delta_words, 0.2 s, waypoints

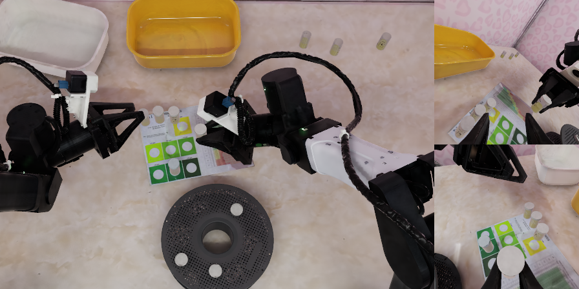R -7 781 343, -87 47 12, 16 4 99, 19. L -139 755 375, 83 15 53, 52 -54 -66, 42. Camera 877, 2 92 38, 100 -2 0

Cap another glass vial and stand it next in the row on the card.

R left 1 up 16 away 19 tipaway 2 ccw 1 tipleft 1 close 19 L left 7 up 26 away 4 tipaway 17 cw 5 tipleft 1 close 1
